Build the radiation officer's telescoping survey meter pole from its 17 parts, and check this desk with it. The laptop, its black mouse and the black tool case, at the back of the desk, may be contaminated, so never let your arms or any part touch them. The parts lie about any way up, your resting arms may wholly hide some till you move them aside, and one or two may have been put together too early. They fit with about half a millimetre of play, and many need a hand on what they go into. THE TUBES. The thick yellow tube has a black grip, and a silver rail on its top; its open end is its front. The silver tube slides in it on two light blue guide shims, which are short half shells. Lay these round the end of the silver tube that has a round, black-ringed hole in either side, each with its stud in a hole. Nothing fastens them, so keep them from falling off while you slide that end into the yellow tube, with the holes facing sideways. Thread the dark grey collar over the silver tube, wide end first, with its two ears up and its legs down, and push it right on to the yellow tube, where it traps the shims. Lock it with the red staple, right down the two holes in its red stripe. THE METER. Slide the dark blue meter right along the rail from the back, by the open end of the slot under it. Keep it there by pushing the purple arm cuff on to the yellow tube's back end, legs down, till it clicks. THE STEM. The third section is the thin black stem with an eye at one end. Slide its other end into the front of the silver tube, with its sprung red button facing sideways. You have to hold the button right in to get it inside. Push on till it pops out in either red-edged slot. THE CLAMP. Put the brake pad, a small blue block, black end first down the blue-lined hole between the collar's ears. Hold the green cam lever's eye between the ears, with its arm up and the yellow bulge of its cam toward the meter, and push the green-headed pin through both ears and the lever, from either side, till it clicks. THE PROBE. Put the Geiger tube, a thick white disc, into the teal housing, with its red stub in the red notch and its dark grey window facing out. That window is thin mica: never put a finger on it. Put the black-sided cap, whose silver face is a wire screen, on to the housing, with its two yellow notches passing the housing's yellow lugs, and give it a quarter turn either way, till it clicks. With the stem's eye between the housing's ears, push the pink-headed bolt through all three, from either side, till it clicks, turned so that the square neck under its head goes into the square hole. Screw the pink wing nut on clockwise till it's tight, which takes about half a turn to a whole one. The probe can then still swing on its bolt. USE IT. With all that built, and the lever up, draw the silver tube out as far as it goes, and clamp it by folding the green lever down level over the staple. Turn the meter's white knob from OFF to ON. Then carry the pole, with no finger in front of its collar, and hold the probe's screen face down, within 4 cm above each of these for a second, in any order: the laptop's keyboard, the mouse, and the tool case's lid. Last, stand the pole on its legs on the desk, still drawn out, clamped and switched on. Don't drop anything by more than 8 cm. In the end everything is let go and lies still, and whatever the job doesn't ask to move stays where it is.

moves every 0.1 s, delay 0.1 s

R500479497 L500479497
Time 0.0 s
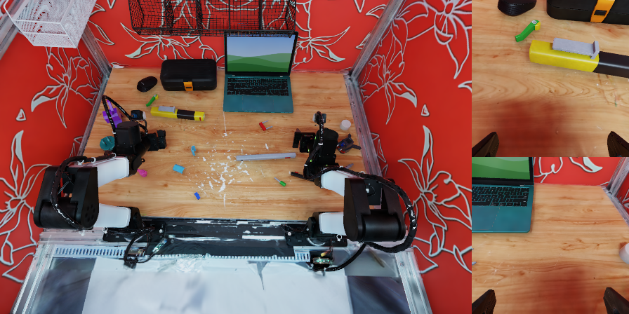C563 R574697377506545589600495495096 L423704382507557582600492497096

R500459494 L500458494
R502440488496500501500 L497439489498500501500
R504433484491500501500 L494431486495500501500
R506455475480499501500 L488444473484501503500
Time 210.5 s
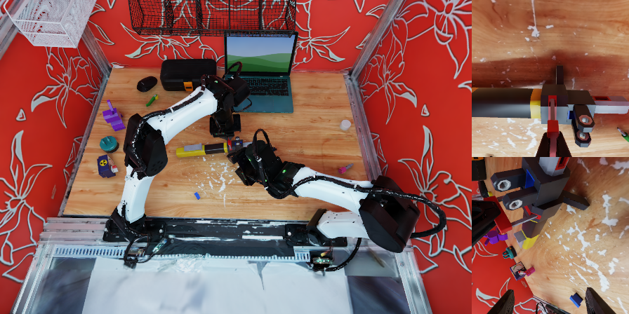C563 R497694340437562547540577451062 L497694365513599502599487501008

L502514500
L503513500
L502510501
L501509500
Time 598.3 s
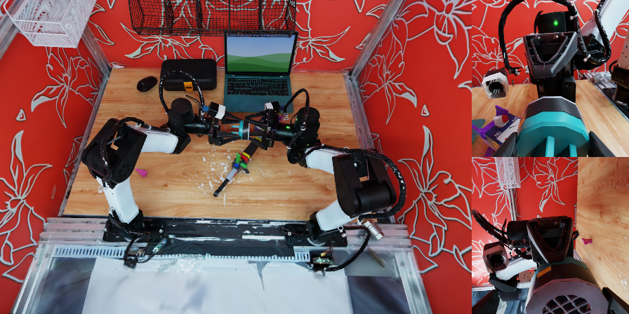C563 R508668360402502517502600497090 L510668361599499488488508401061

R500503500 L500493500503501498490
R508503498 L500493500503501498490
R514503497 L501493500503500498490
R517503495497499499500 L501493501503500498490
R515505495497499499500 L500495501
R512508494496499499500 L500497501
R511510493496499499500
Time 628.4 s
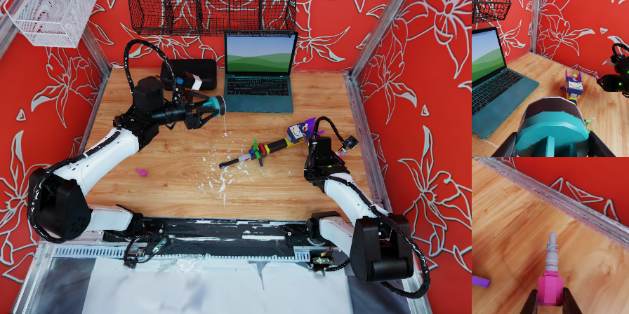C563 R592699348558562553564505424021 L489650370589524538542486410061

R480480498496495497500 L493527488487494514490
R478476501499494498500 L493519488491495513490
R474474502501493498500 L493514489493496513490
R466469504502490498500 L493513487493497514490
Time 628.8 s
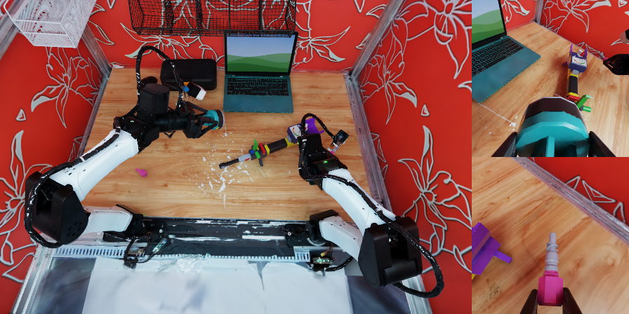C563 R583694348553564556573500431021 L487661366583542537549478416061

R476473504503494498500 L495507490496497511490
R476476501502494498500 L494510489496497511490
R472478499502492498500 L494514488495497512490
R462476499502488498500 L493516487493497514490
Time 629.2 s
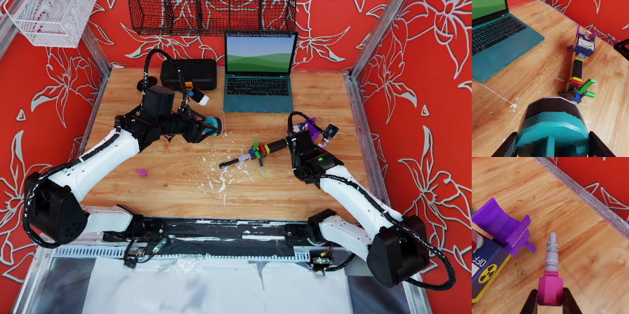C563 R573688349546564562580500441021 L485667363576554536554478418061

R472479500503492498500 L494509490495498511490
R473483498503493498500 L493511491495498512490
R469485495503492498500 L493516491494497513490
R460484493503488498500 L493521488492497515490
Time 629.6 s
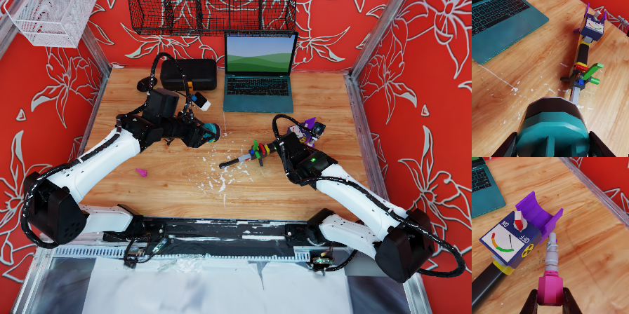C563 R563684349537563568588499453021 L483671360569564534558479421061

R471484496504492499500 L494517490493498513490
R473486494504493499500 L493517491493497513490
R470488491504491499500 L492518490492497514490
R460488488504487499500 L492521488491496515490
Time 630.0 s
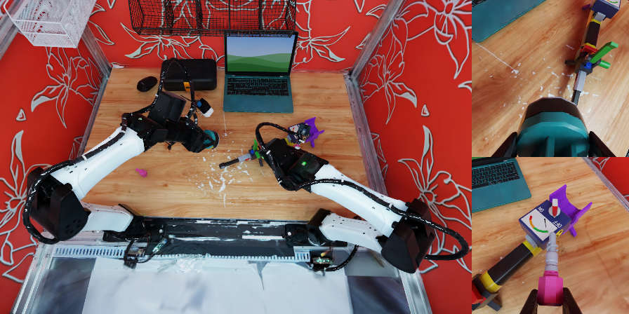C563 R552683347528563572594498465021 L481677357561574530561481423061

R472489492505492500500 L493516490493497512490
R474491491505493500500 L492517489492496513490
R472493487505492500500 L491517489491496513490
R463494482505488500500 L491520487490495515490
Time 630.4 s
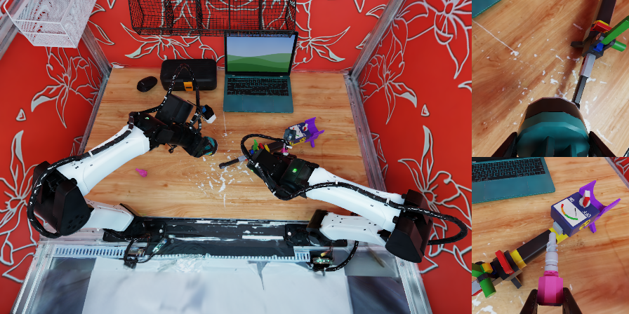C563 R541683343518562576598498479021 L480683354551582525564483425061

R473493488505492501500 L491516489492496512490
R475495487506492501500 L490516488492496513490
R473497484506491502500 L490517488492495514490
R466502478506488502500 L490520487490495516490
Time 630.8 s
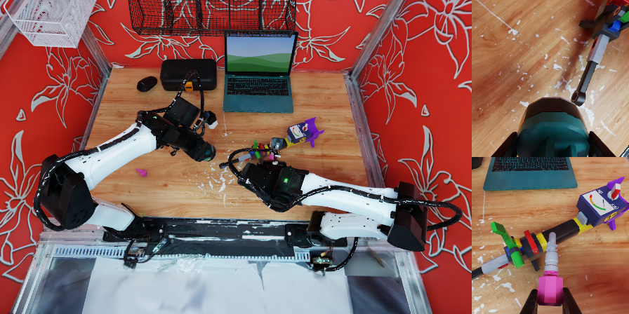C563 R532684338507561579600498493021 L478689352542589520568485428061

R475502484505492501500 L491516488492496513490
R480508483505493501500 L489516488492496514490
R480511480506491502500 L488516486491496515490
R475516473506488502500 L488520484490496516490
